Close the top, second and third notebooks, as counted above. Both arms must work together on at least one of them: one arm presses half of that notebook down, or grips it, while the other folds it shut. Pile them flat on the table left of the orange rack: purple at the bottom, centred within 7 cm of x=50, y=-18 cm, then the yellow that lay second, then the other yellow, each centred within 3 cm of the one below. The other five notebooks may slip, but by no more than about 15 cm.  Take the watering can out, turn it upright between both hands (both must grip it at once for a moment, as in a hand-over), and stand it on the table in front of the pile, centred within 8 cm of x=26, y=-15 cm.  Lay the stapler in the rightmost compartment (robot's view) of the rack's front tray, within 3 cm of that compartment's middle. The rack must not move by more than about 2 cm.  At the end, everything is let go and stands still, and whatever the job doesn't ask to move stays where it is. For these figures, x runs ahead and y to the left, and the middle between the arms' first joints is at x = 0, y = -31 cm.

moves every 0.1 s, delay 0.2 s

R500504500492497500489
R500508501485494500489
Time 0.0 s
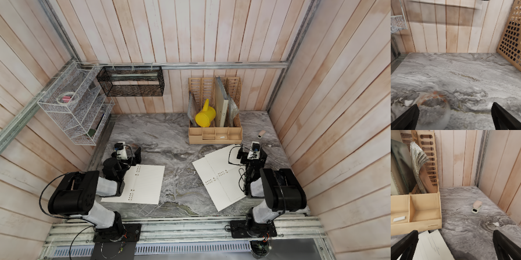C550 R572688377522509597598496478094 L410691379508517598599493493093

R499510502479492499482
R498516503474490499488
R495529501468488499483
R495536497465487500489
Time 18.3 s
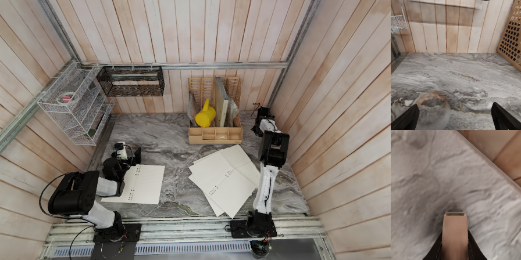C550 R605717422535587535572499430024 L410691379508517598599493493093

R501503499
R501503499
R501503499
R501502499
R501502499
R501502499
R501502499
R500502499
R498488496500502501490 L512500493495501495495
R496473493500504502490 L525500486490503490495
R496471492500504502490 L525499485490503489500
R492457490502506503490 L528504481486503487494
R489444491504508503490 L529515478480503485494
R490444493505507502490 L523517482482502488500
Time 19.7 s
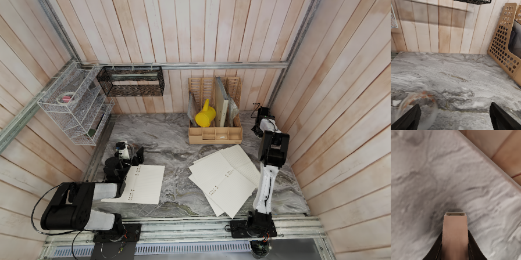C550 R605717420534589531570498429024 L418687376514520597598484489087

R484435494508509503490 L526513481482502486494
R478430495511511503490 L528513481481501485494
R479436498511510503490 L523508485485501487500
R471439496512513504490 L526504484485501486494
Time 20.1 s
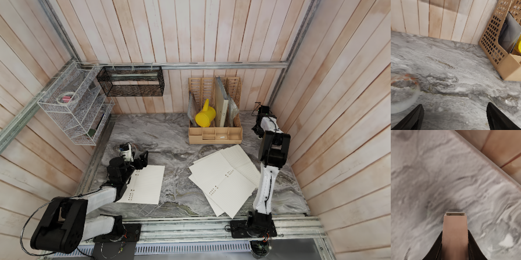C550 R603712416532591526564499423024 L427691370522534591595469489078

R466444493512517505490 L528505482483501485495
R472451493511515504490 L524503486487501488500
R467453489511517505490 L526502484486501487494
R465456485511519506490 L527504483485501485494
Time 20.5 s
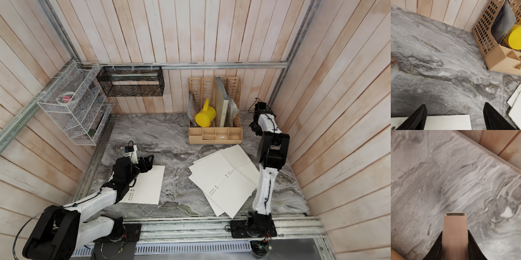C550 R594704416531591528555507417024 L437692365531543585589456490073

R472461485510517505490 L524501486487501487500
R468459486511519505490 L527500485487501486494
R465458486512521506490 L531500483486502485495
R473460487510518505490 L527499485489502487500
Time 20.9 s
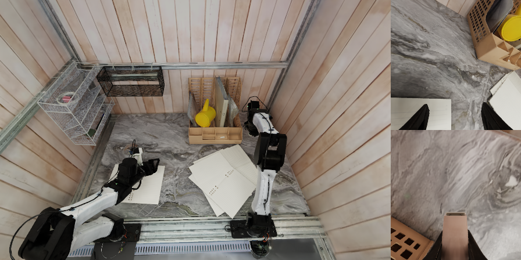C550 R584701413529592528543513411024 L443694360537550578583445496066

R468461487510518505490 L529500484487502486494
R466463488511519506490 L532501483485502484494
R474466489510517504490 L528499486488502486500
R469469492509516504490 L531502484487503485495
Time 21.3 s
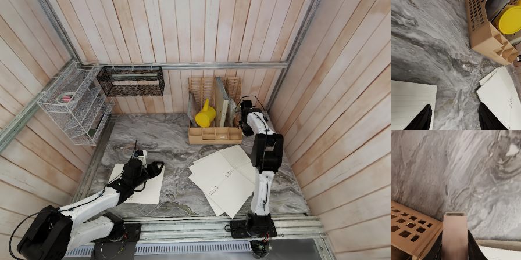C550 R574699411527592527527520406025 L452696355546554571575434501058

R467472495509516504490 L533503483485503484495
R475473496508513503490 L529502486488503486500
R477477500509511502490 L533501485487503485494
R481483503508510502490 L536499485487503482494
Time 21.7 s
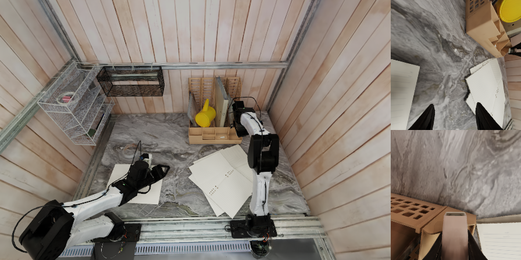C550 R564698409526593527515524404025 L461699349555557560567426509053

R484485504507508501490 L532498487490503485500
R486491506506505501490 L534499487489503484494
R491498507506503500490 L536500486488503482494
R495495506505503499490 L530500489490503485500
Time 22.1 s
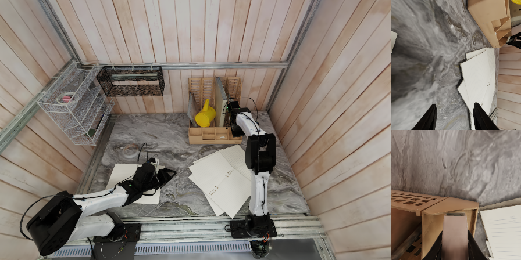C550 R560699409526593527508526404025 L469702345563557553558420516046

R496498505505502499490 L528503491491502486500
R496501505504502499490 L526503493493502487500
R496499504504501499490 L523504493495502490500
R496500503503501499490 L518507497497501493500
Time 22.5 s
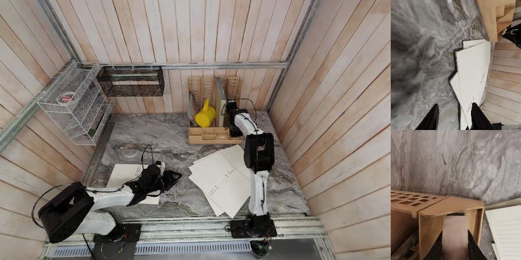C550 R560702411526592529506528404024 L478705342571554545549416524043

R497499501503501499490 L514506501499501494500
R497498501504501499490 L512509503500500496500
R497498500503501499490 L510508502501501497500
R497497501503501499490 L510503502502501496500
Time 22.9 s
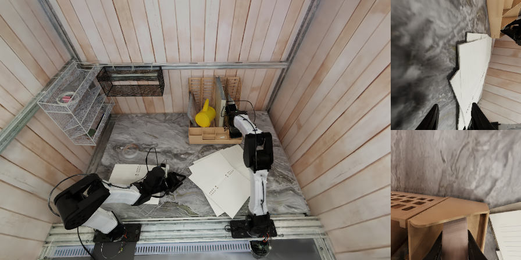C550 R560706412526592529506528404025 L482710342573553543546415527043

R496497501503501499490 L509501503502501497500
R496498499 L507500502501500497500
R496498498502501499514 L506501502
R496498497501501499512 L506503502
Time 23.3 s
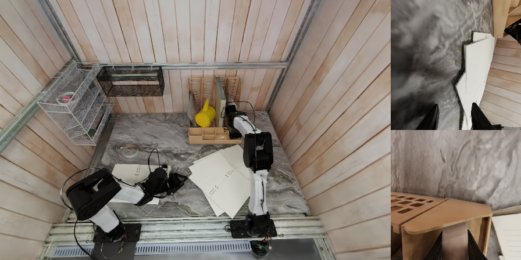C550 R560707413527591530506530405025 L483712342574552543544414526043

R496497496501500500509 L506506502
R496495496 L505506500
R495495496 L504506499
R496495496 L502506498
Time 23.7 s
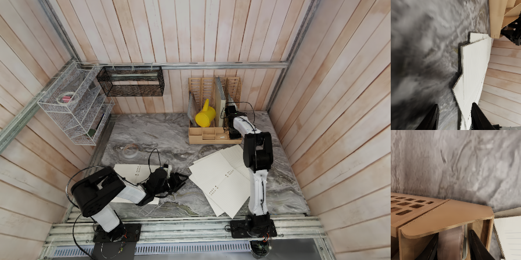C550 R560708413527591531506530405035 L485712343575549544542413525042

R496495496 L501506497
R495495497 L501506497
R496495496 L501506497
R496495496 L500506497
R496495496 L499506498
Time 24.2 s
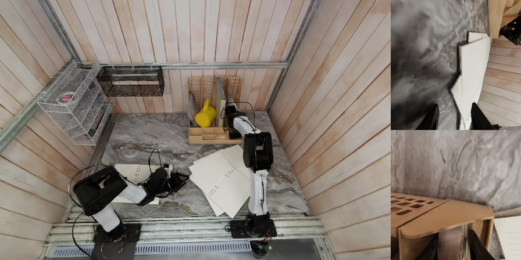C550 R560708413527591531506530405035 L486712343576548544542412525042

R496495497 L498506498
R496495496 L498506498
R495495496 L498505498
R495495497 L498505498
R496495496 L498505498
R496495497 L498505498
R495495496 L498505498
R496482496 L502505500
R496469496 L506505503
R497457494 L510505505
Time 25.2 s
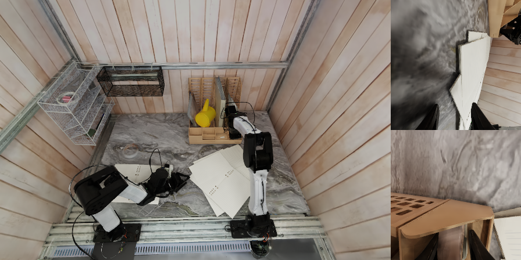C550 R560708413527591531506530405035 L486712343576548543542413525042

R499446494 L510504506
R507449481 L509505506
R514453469 L507505506
R517455464 L506505505
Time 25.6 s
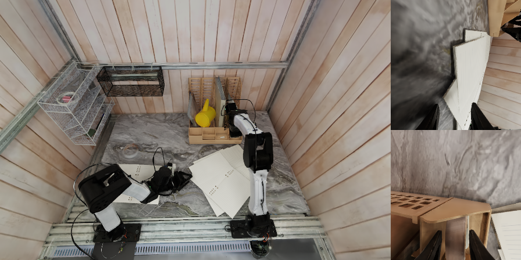C550 R560702413527592530506529405035 L490712345576549542542413525042

R522455462503500500500 L505504505
R521458465504499500500 L505505505
R519464465503499500500 L505505505
R511469475504498500500 L503504504
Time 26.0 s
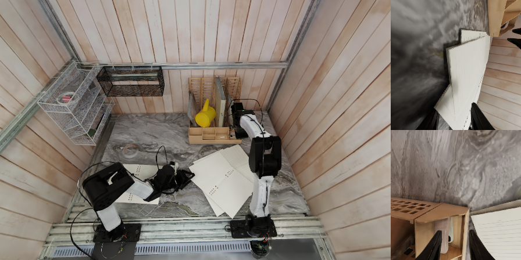C550 R567695402528592528505528404035 L493712347577549542542413525042

R509470480505498500500 L500505502500499502478
R506472482505498500500 L497506500500499502478
R507472482505498501500 L498503501501499501487
R507470484505498501500 L500498502
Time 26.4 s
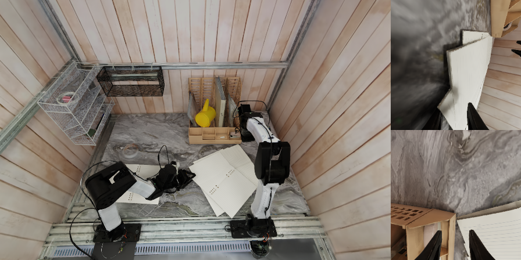C550 R572692395528592527505526404035 L494714348575552541544414527021

R505471487505498500500 L500498502
R503474488505498500500 L499498501
R502476487504498500500 L499498501
R503477486504499500500 L499498501
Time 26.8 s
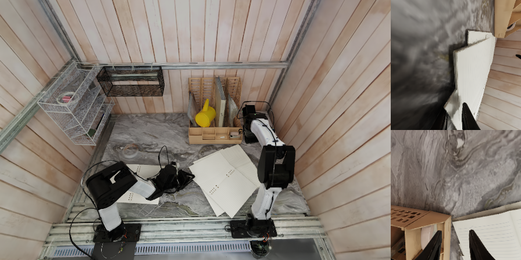C550 R575690392528592528505527404035 L494714348575552542544414527020

R503475487505499500500 L499499501
R502476488505499500500 L499499501
R500477490505499500500 L499499501502500499480
R499478493505499500500 L499499501501500499480
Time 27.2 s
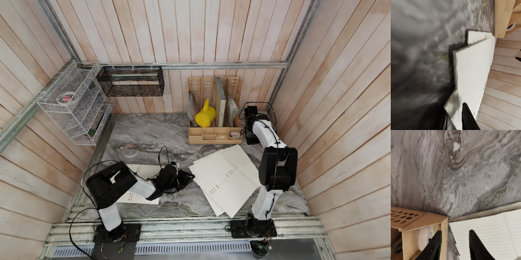C550 R576689389528592527505527404035 L494714348575551542544414527020

R498479494505499500500 L500495502502500498491
R498479494505499500500 L499498501501500500492
R498479495505499500500 L499499501501500500492
R498478495505499500500
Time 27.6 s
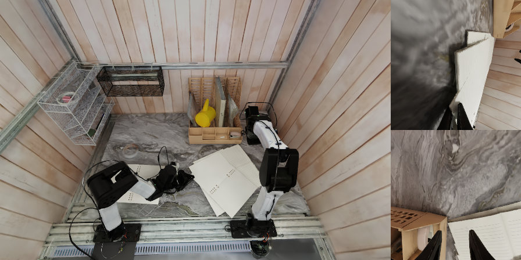C550 R577689389528592527505527404035 L494714348575550543543414526008

R498480496505499500500
R498486496
R498495497
R498502498
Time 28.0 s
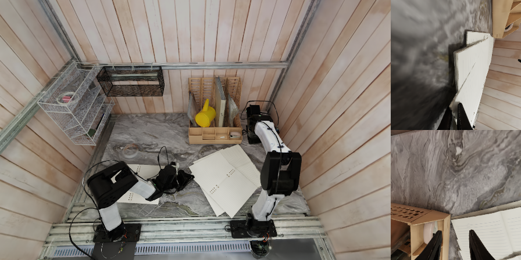C550 R577683388527590533506532406035 L494714348575550543543413526008

R499504498
R499503499
R500503500
hold
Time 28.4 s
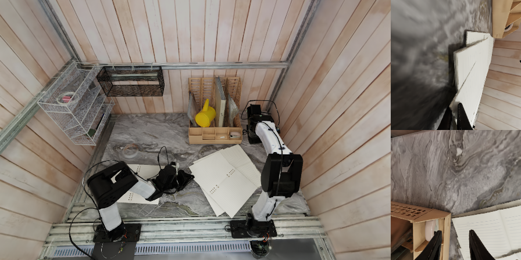C550 R576683387527591532506532405035 L494714348575550543543413526008

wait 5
R498500500502493497500 L499485499504501495492
R497498498504486494500 L498470500509501489492
R496495497507480492494 L493457500516503490492
R495484501512476491494 L490448503521505492493
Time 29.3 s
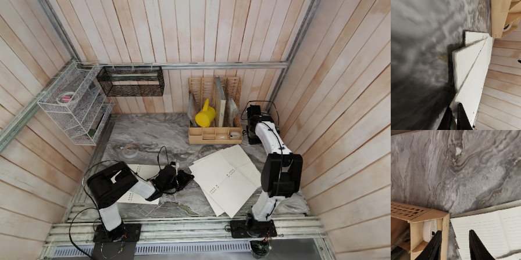C550 R576686386527591531511529405035 L493713347576548544541412524008

R494477506516474490494 L488442506525506495494
R494478508516473490500 L487440507528507497495
R493481509515473490495 L485443506529507500500
R493482509515473490500 L484445505529507502500
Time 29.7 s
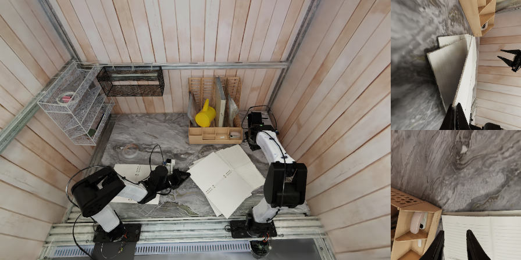C550 R575685382526587543534533412028 L488700347580537548540408504004

R495483511513480492500 L490458504521506501500
R495482510513480492500 L489458504521505502498
R496482510514480492500 L485458503521506503499
R497484508512484494500 L489459503519505500499
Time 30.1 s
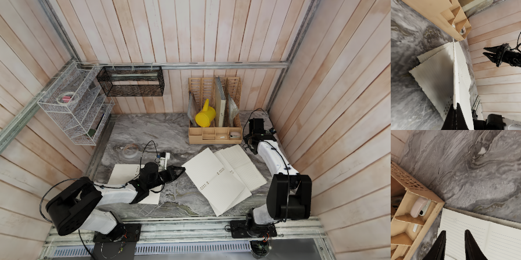C550 R573685382520582554556536425025 L483690348581531550545412482002

R497483508512483494493 L485454503520505501499
R496481509513482493493 L483452503520506503499
R497484507513483494500 L483452503519505502499
R496483506513483494500 L481445505520505503499
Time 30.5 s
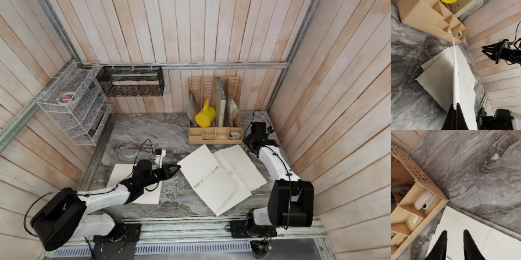C550 R572685381515578561570536438018 L476684348580532552552420469002

R496482508514482494500 L480444505520505505499
R495482507513482494500 L477444506519505505499
R495482507513481493493 L475444505520505506499
R494482507514481493493 L474446503519505508499
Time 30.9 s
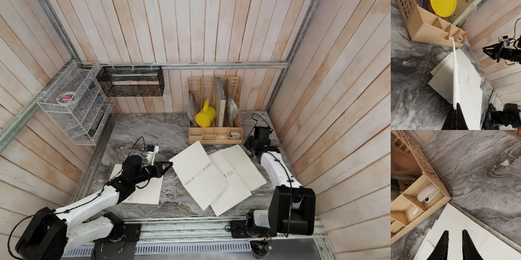C550 R571685379509574567580535451018 L467675349577532555559430458002

R494483507514481493500 L475448502519505508499
R494483506514481493500 L475447501520506509499
R493482506514480493500 L474446501520506509499
R493482506514481493500 L475447500520506509499
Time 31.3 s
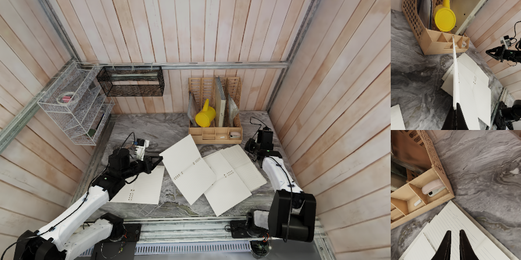C550 R570686379501570572589532468012 L456667351574535558566443451002

R493482505514480493500 L474446500521506509499
R492483505514480493500 L474446500522507510499
R493483505514481494500 L476447500521507510499
R491484504515478493494 L482450506524507512499
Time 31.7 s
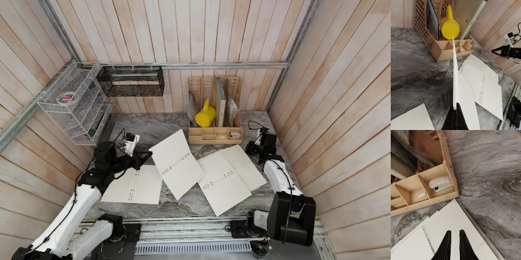C550 R569686378492566575595528485012 L445658353569538561572458445002

R491484503516475492494 L486454513525508514499
R490485502517473490492 L496464525526507516499
R488486501517471490500 L503468535527506518499
R489486502514478492500 L509473542529504518499
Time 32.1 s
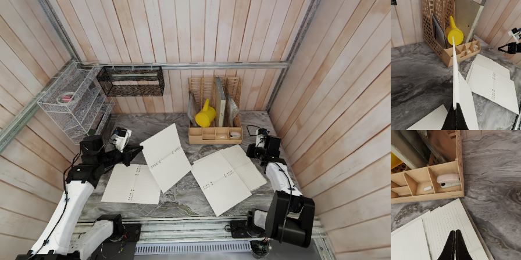C550 R569686377481561577597523506000 L439651356566540564574478437002

R491487504511485495500 L511473549532503518499
R493488504508491498500 L507468542529501513499
R495490504507494499500 L499470543530500511499
R497491504506496500500 L494473544531499511499
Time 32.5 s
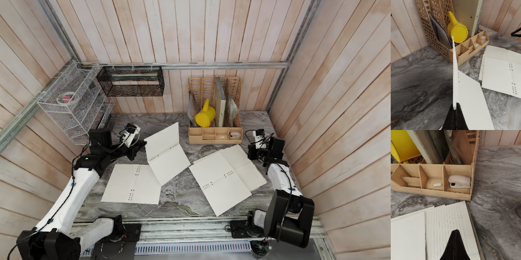C550 R567685376472557577596516523000 L442657365562545564571500430002

R498491504505497500500 L493474542530500510499
R499493504504498501500 L492486539529500510499
R500495503503499501500 L490495536529501511499
R500497502 L490495533528500510499
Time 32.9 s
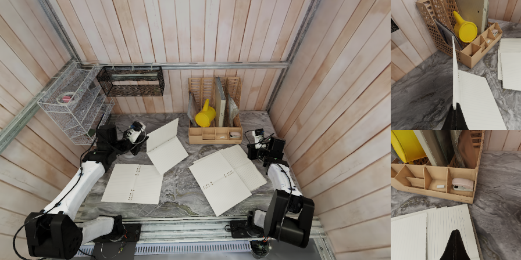C550 R566684377470554578595515527000 L440660374558543569569519430002

L492497532529500511499
L493496531531501512499
L494493529530501510499
L495496527530500511499
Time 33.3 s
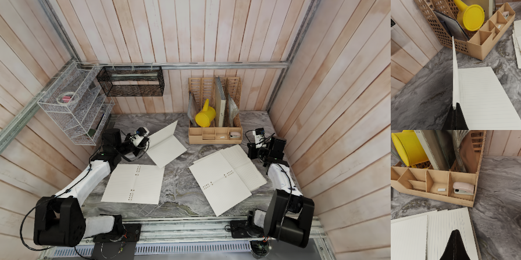C550 R566683377469552579595515528000 L438673379554542573563536432002

L496496526531500512499
L497490523529500510499
L498498520528499510499
L499506516527499511499
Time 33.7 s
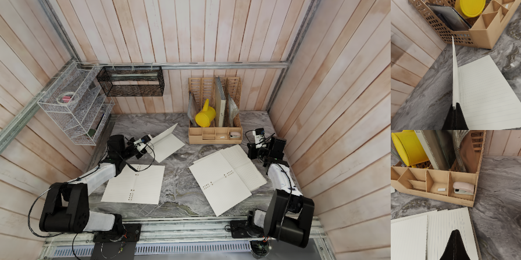C550 R566683377469552579595515528000 L437682383552537577555555437002

L500502514523499508499
L500507511521498509499
L500511509519498508499
L500509508516497507499
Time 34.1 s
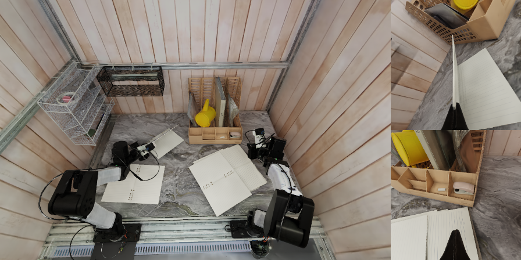C550 R566683377469552579595515528000 L437690385550529582546571447002

L499509507513497505499
L499509505511497504499
L498511504509497503499
L498509504507496502499
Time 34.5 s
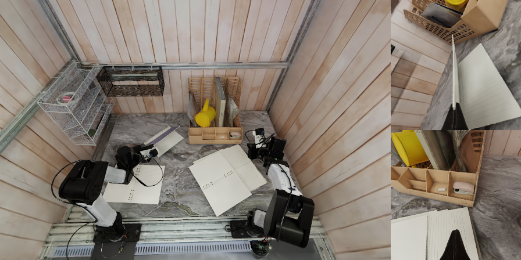C550 R566683377469552579595515528000 L438696385548523584538582456002

L498508503505496501499
L498508503503496500499
L497508503502497499499
L497509503502497499499
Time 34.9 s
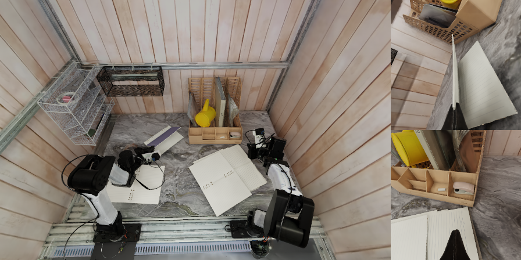C550 R566683377469552579595515528000 L439699385548519586533586462002

L497510502501497499499
L498511502501497499499
L497509502500496498499
L497507502499496498499
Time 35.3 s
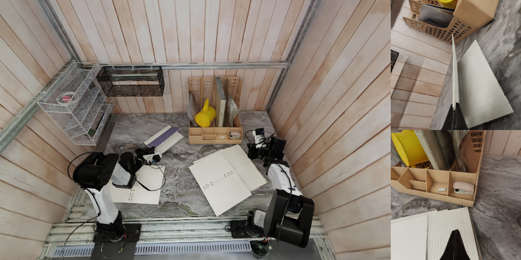C550 R566683377469552579595515528000 L439701386547517586531589466002

L497506502497496497499
L497505502497497497499
L496505502497497496499
L496505502497497496499
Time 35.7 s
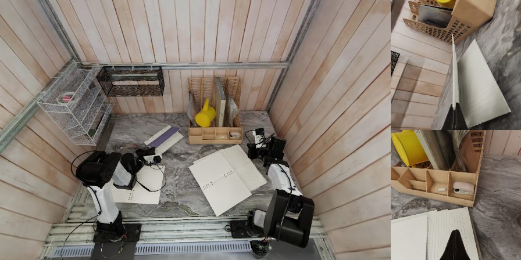C550 R566683377469552579595515527000 L439702386547516587530589467002

L497505501497497496499
L498504501497497497499
L498504501497498498499
L497504501497498499499
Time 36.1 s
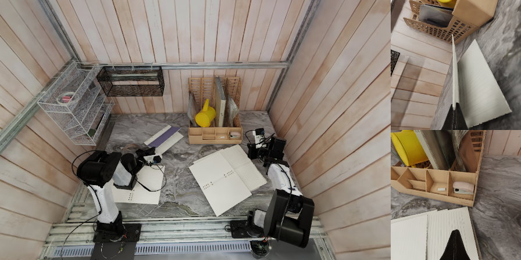C550 R566683377469553579595515527000 L439702386546515587532589467002

L498504500
L498504500
L498503500
L498503500
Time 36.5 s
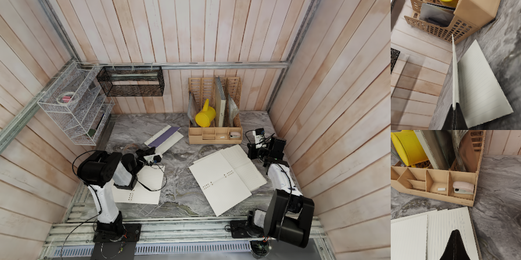C550 R566683377469553579595515527000 L439702386546515588534588467002

L499503500
L499503500
L499503500
L499503500
L499503500
L499503500
L499503500
L499502500
L499502500
L499502500
L499502500
hold
L499502500499500500514
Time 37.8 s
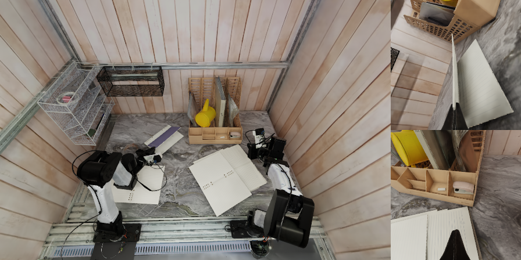C550 R566683377469553579595515527000 L439702386546515588534588467002

L499502500500500500514
L501497500502501500511
L507476503511504498500
L509472504513505498500
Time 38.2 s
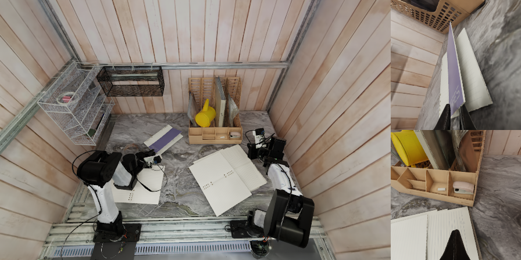C550 R566683377469553579595515527000 L436710385541527587534584458014

L509472504513505497500
L508479504505505501512
L508485504498505505512
L506489500493505507515
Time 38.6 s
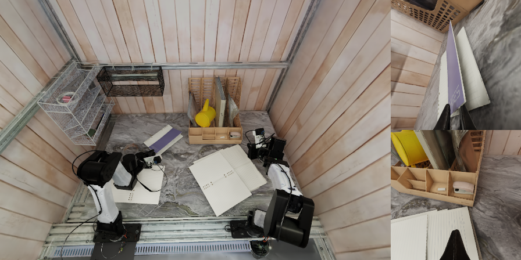C550 R566683377469553579595515527000 L436710385541528587534584457020

L503490497492504509509
L496489486496504507505
L491489476500503504500
L490481468504503502500
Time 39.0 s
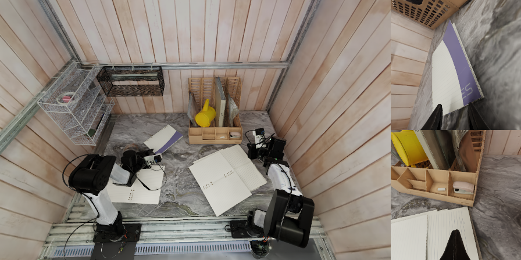C550 R566683377469553579595515527000 L436711383540543581528579445034

L492472465507504501500
L499465477510505500500
L501455475511505500500
L501453468509504500500
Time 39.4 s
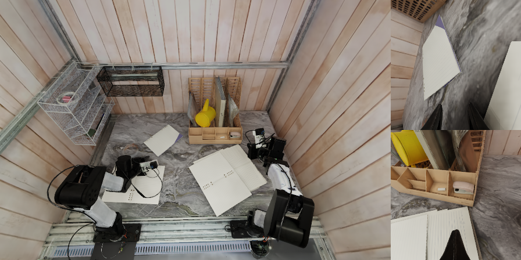C550 R566683377469553579595515527000 L431709370538547579527577442034

L508461472502502495500
L515473485495500490500
L521492494485497486500
L522494498482495484500
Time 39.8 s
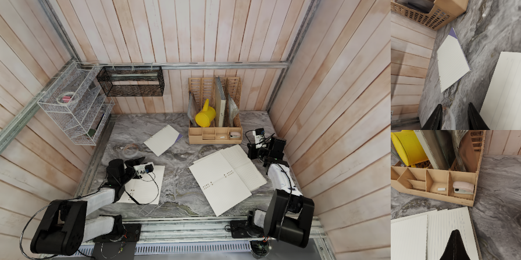C550 R566683377469553579595515527000 L431698362540544581529577444034

L521485503484492482500
L519480505486491481500
L520478505486490481505
L521479505486490481506
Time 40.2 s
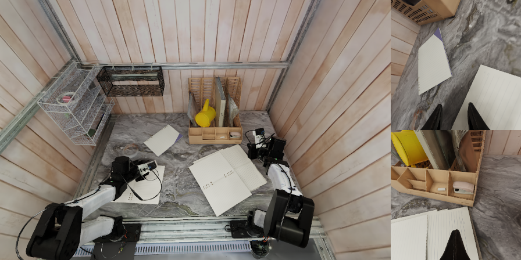C550 R566683377469553579595515527000 L438701359543557570542556429034

L522480506486491481505
L522482506486491480500
L523483506486491480500
L525482505486491479500
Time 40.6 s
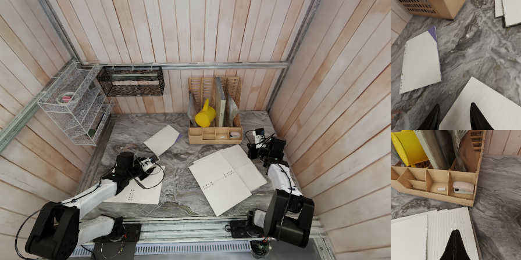C550 R566683377469553579595515527000 L442700359545564562557533425040

L527480506486492479500
L528480506486492478500
L529480506487493478500
L530481505487493477500
